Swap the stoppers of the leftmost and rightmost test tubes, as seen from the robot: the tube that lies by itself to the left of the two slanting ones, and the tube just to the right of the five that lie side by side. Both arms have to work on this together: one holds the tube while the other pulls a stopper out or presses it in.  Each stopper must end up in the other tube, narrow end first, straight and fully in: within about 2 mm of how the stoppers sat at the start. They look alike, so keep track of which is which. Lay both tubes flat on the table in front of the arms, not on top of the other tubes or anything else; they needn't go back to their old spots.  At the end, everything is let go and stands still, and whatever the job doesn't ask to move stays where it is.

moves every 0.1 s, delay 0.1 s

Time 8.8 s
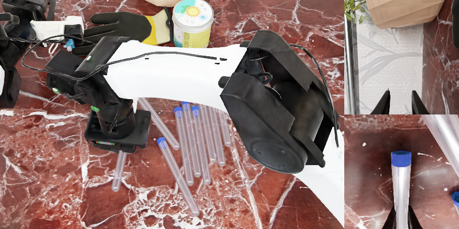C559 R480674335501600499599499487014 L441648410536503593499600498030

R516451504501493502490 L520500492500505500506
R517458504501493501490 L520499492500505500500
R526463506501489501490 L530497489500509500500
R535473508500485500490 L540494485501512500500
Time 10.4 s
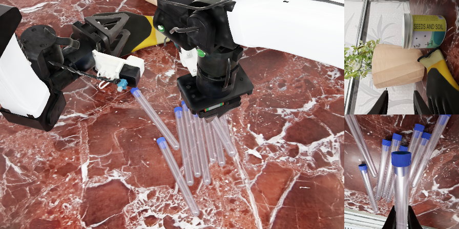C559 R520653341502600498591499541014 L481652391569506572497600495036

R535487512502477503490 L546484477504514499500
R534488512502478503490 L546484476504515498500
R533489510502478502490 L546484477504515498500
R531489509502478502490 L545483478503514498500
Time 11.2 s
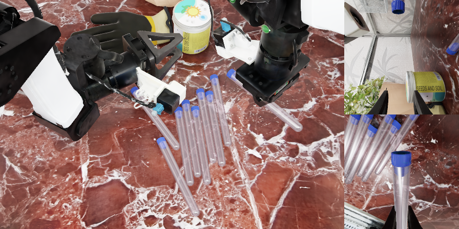C559 R541650347501600499572500569014 L507649376586503551497600498036

R505493500501493502490 L528494485500508500500
R501493499501496502490 L525497486500507500500
R500493500501498502490 L526496485500507500500
R500493500 L525496486500506500500
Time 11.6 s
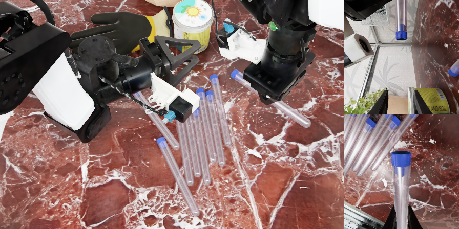C559 R543650348502600499567500574014 L515648371590502544498600499036

R500493500 L521498490499505500500
R500494500 L515498494499503500500
R500495500 L514498495
R500497500 L513500495
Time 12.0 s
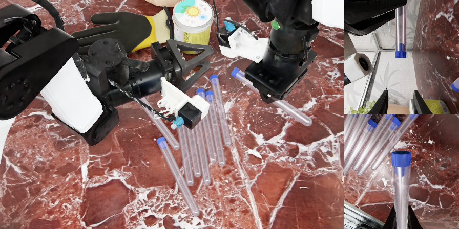C559 R543649348501600500567499574014 L519648368592502540498600500036

R499498501 L514500494
R499498501 L514500494
R498498502 L514500495
R498498502 L512500496
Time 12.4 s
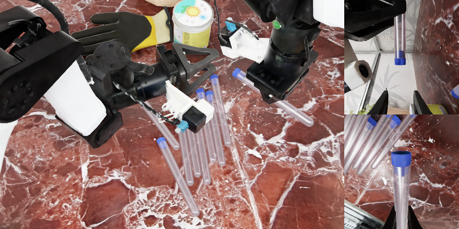C559 R544648347501600500567499574014 L521648366592502538498600500036

R498499502 L509500498
R498500501 L507500500
L506500501
L507500500
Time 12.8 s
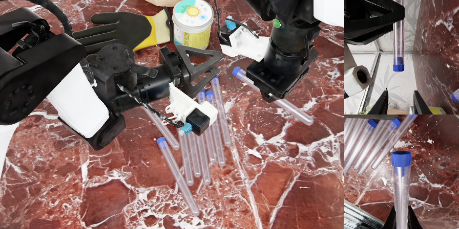C559 R544648348501600500567499574014 L522648365592502539498600500036

L506499500
L504500500
hold
hold
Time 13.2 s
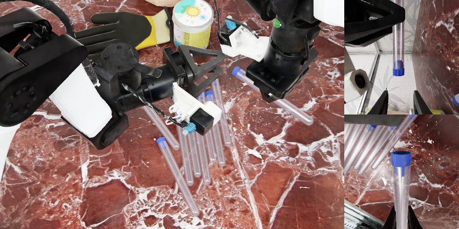C559 R543648348501600500567499574014 L524648365592503539498600499036

hold
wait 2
L504497496
L507496493
L509495491
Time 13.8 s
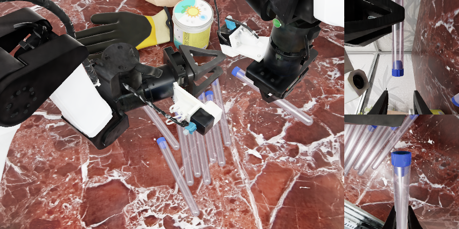C559 R543648348500600500567500574014 L524648365592503539498600498036

L509495492501500500495
L506494494501500500495
L504493496
L504492497
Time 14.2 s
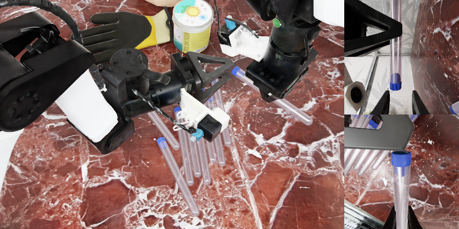C559 R543648348500600500567500574014 L527649362592504538497600497032

L504492496
L504491496
L504490496
L504490496
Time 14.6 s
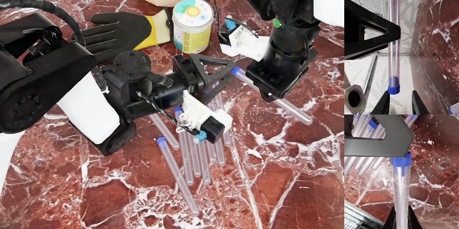C559 R543648348500600500567500574014 L528649362592505539496600497032

L504490496
L503491496
L502491497
L501491498
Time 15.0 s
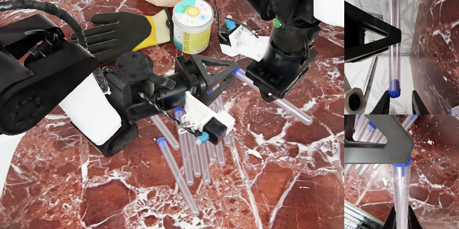C559 R543648348500600500567500574014 L529649361592505539496600497032

L501491498
L501491498
L501491498
L500492499
L500495500
hold
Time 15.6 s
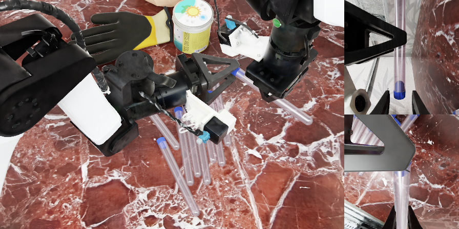C559 R543648348500600500567500574014 L529647361592503538497600498031

hold
hold
L499500500501499500469
L499500500501499500469
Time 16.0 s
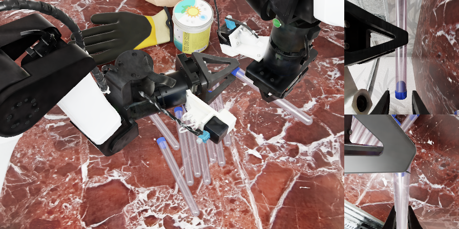C559 R543648348500600500567500574014 L529647361592503538497600498031

L499500500500500500487
L500500499500500500486
L500500499500500500486
L498500501
L497500501
L493500505
L489500509
L487500510
L484500513
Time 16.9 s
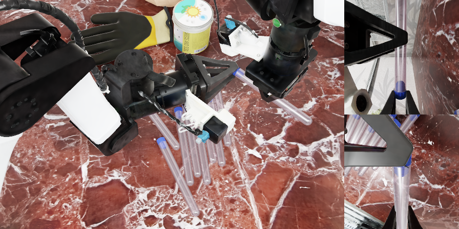C559 R543648348500600500567500574014 L529647361593503538497600499014

R503500499 L484500513
R504500497 L485501513
R506500496499500497490 L485501514
R507500496498500497490 L484502516499497500490
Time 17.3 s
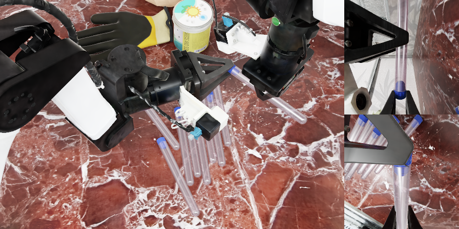C559 R541648349497600501567501575014 L527646362594503535497600500014

R507500496498500497490 L482502518499496500490
R508500496499500496490 L483502518499496500490
R509501496499500496490 L484503518499495500490
R509501496499500496490 L485503518498495500490
